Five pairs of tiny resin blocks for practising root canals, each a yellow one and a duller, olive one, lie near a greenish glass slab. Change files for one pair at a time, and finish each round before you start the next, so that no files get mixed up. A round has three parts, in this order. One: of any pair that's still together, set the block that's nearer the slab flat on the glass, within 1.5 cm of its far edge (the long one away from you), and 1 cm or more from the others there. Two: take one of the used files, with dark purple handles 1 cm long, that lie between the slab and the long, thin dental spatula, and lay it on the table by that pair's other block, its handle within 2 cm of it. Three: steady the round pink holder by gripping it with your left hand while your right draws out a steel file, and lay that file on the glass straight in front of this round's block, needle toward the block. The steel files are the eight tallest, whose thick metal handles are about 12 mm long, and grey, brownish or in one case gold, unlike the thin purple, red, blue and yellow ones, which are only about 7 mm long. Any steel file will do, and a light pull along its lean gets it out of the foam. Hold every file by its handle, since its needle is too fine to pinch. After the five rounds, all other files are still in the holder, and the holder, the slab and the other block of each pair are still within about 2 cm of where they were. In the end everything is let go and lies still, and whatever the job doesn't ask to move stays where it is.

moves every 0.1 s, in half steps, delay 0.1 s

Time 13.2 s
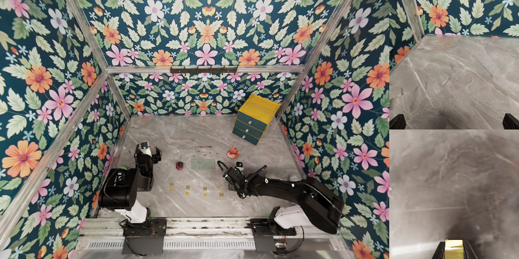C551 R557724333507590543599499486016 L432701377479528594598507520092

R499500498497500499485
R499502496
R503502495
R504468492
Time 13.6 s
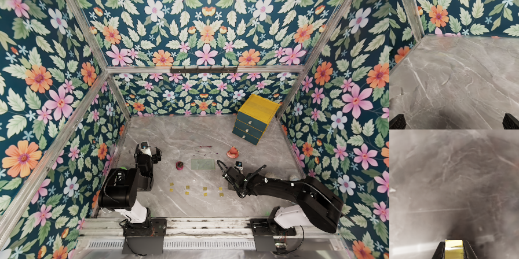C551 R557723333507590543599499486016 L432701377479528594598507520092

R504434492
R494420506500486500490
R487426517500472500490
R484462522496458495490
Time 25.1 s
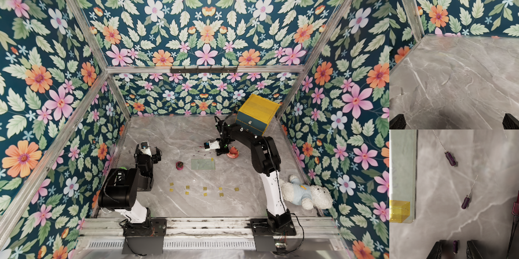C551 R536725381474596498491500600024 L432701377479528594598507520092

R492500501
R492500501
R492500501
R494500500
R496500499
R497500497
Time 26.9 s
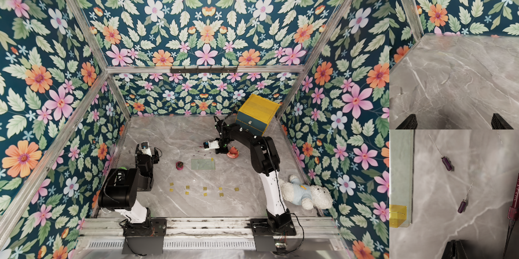C551 R535725382473596499491499600003 L432702376480530594598508518071

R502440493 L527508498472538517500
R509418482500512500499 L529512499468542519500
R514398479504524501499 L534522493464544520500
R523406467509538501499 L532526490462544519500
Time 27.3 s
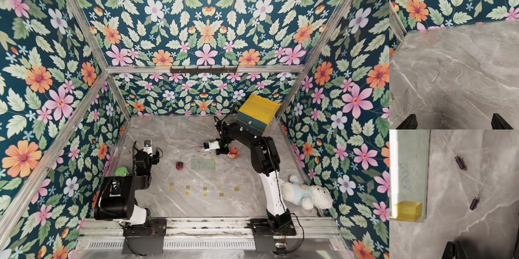C551 R536721378474596494494504600003 L436702377495541591598518497071

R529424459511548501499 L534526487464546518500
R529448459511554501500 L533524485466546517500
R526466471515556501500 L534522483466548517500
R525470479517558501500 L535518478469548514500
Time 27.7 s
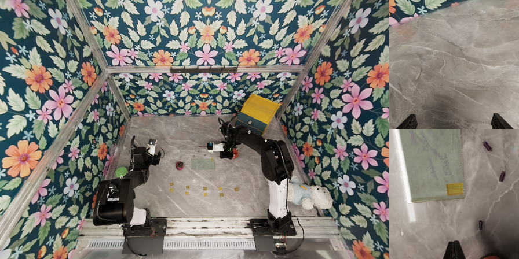C551 R540715367474597496512508599000 L440705376508554584595523477071

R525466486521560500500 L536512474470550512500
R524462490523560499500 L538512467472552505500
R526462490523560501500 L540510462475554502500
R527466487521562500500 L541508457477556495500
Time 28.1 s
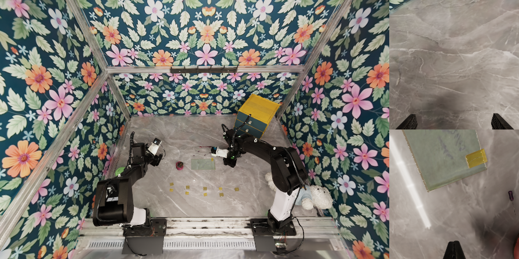C551 R545715355477597503540507591000 L445706374524566572584523451071

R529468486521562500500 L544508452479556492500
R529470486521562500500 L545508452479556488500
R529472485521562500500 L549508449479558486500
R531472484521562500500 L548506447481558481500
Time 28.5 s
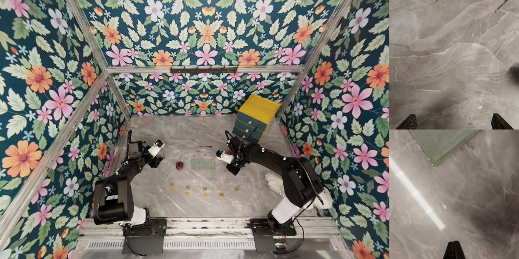C551 R550715347481598508561506579000 L449706369540570559571517432070

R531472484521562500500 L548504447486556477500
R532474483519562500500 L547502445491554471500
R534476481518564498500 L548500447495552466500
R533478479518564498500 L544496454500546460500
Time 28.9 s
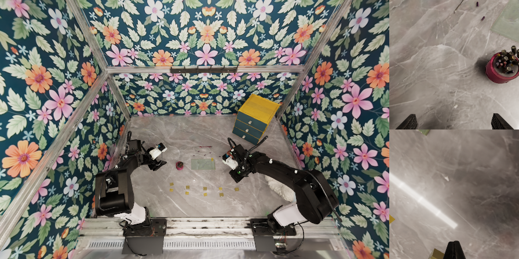C551 R555715337486598514581504558000 L455708363560569540550507414070

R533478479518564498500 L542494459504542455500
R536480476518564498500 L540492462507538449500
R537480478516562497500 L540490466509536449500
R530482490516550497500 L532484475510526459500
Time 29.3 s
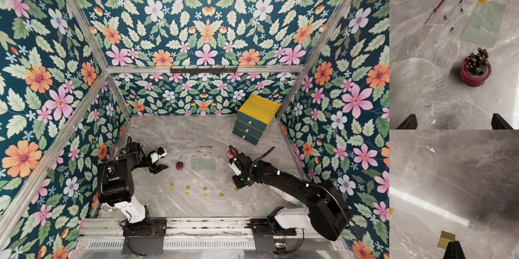C551 R558715329490598518592502539000 L459711359576558530536501407070

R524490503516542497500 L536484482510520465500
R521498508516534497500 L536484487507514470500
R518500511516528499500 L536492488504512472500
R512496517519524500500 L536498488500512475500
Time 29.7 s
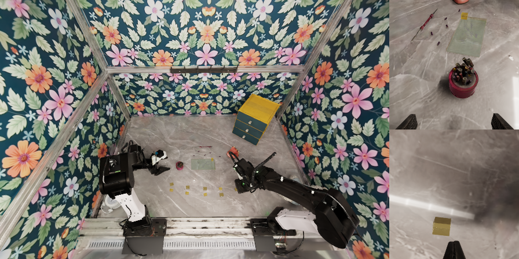C551 R562717324496598517598500522000 L462711358585546525527502404070

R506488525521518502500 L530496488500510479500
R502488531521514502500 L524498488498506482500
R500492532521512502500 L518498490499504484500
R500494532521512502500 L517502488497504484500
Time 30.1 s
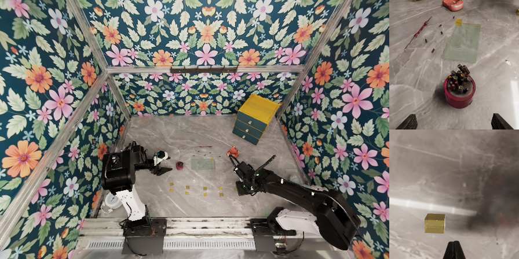C551 R563719322498598517599499516000 L465712358588541522523503403070

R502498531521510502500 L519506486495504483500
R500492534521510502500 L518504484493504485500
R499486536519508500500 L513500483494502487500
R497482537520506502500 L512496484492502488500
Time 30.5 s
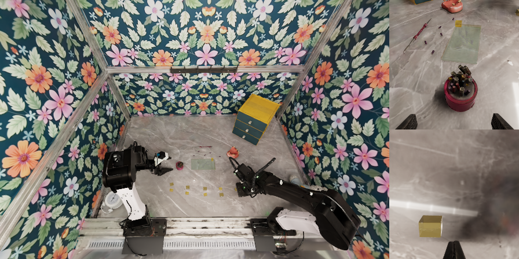C551 R564721321498598518599499514000 L466714358589539522522505403070

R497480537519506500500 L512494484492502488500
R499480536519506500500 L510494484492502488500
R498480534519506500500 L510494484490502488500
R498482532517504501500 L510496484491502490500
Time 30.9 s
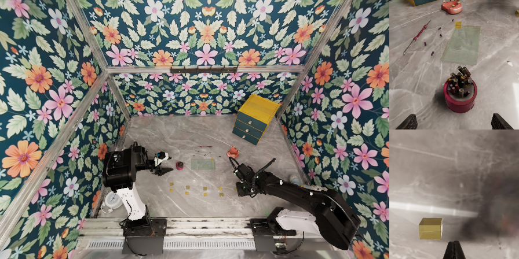C551 R564721322499598520599499513000 L467714358590538522522505402070

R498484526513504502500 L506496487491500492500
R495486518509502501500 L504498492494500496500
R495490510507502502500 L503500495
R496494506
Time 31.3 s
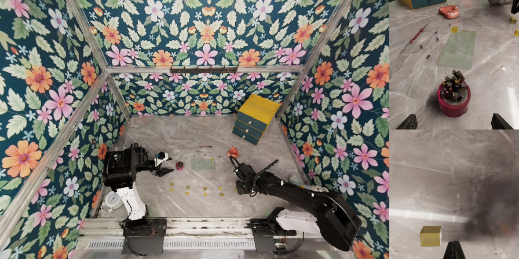C551 R564719326499597526599498511000 L468713357592535520521500402070

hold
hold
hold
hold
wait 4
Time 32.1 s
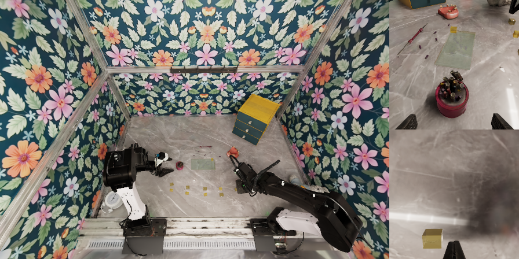C551 R564719326499596527599499510000 L468713356592535520521500402070

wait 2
R501468496497498499520
R503432495496498499520
R492436520497482499514
R485460538497468499500
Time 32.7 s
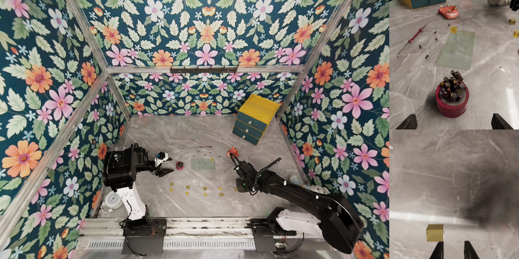C551 R563713327498596528599499511020 L468713356592535520521500402070

R484498543494452494500
R481510546494444494500
R470504556497438499500
R461496567501434504500
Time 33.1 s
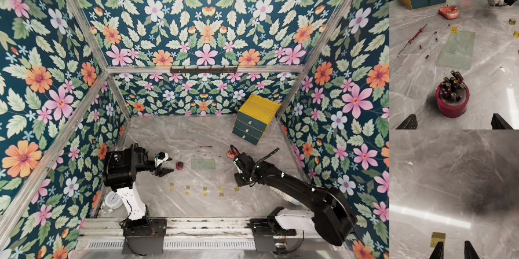C551 R560711335495597525595497531020 L468713356592535520521500402070

R459496570503434503500
R459498568503434503500
R459500563501432504500
R463500562499434504500
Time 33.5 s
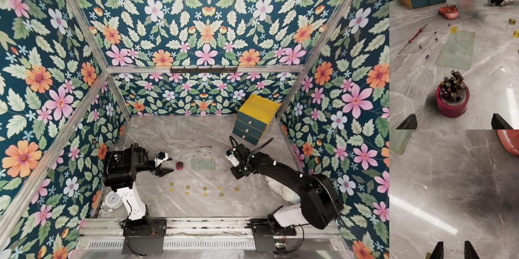C551 R556711344489597523584497553020 L468713356592535520521500402070

R463500562499434504500
R463502560499434504500
R463502556499432503500
R466506553496434501500
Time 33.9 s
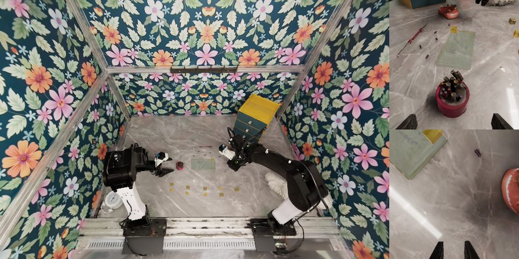C551 R551711356482596520566496575020 L468713356592535520521500402070

R469506548496434501500
R473508546494434502500
R474510542494434502500
R474510542492436502500
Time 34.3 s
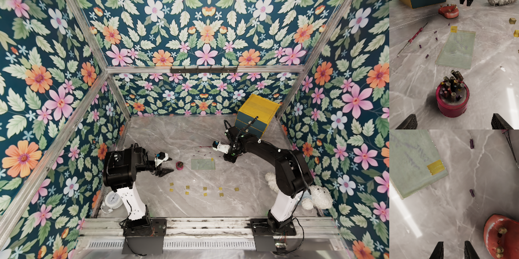C551 R545711367478596516542494591020 L468713356592535520521500402070

R483510520490452501500
R487518511490458501500
R490526503488462502500
R490530507488466502500
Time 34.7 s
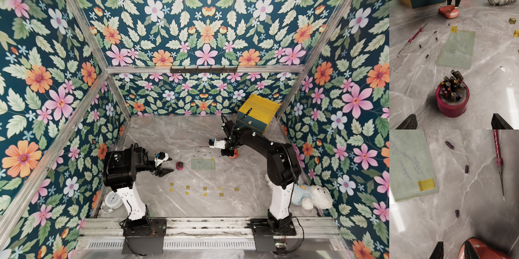C551 R542712374475596512520493598020 L468713356592535520521500402070

R492530509490470503500
R497522499490478503500
R498520492490484503500
R495522491490490503500
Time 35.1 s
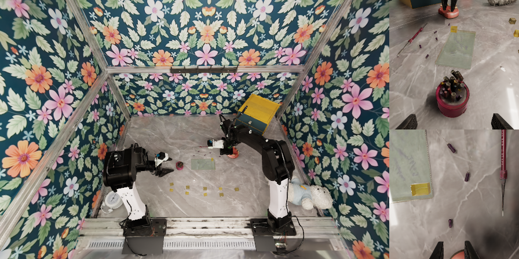C551 R540715377475596509508493599020 L468713356592535520521500402070

R494528489491492505500
R493530490491494505500
R491532490491494505500
R491532486491494505500
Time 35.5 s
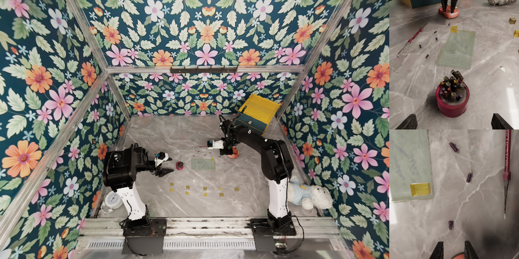C551 R540716377475596508506493600020 L468713356592535520521500402070

R493530485490494503500
R497526484490496503500
R497524484490496503500
R499524484489496504500
